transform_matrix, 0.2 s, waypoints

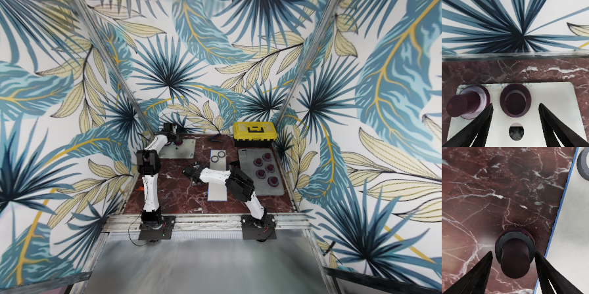R 260 76 38, 37 9 -93, 25 -97 0, 65. L 621 303 84, 63 -2 -77, -2 -100 0, 69. Camera -110 -56 888, 62 -2 -79, -2 -100 2
right matrix: 0.897 0.247 0.367 0.260 0.230 -0.969 0.090 0.076 0.378 0.004 -0.926 0.038; gripper: 0.065
left matrix: 0.773 -0.022 0.634 0.621 -0.015 -1.000 -0.016 0.303 0.634 0.003 -0.774 0.084; gripper: 0.069

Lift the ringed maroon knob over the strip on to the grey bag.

right matrix: 0.896 0.248 0.368 0.260 0.231 -0.969 0.091 0.076 0.379 0.003 -0.925 0.039; gripper: 0.064
left matrix: 0.766 -0.026 0.642 0.623 -0.019 -1.000 -0.018 0.302 0.642 0.002 -0.767 0.085; gripper: 0.071
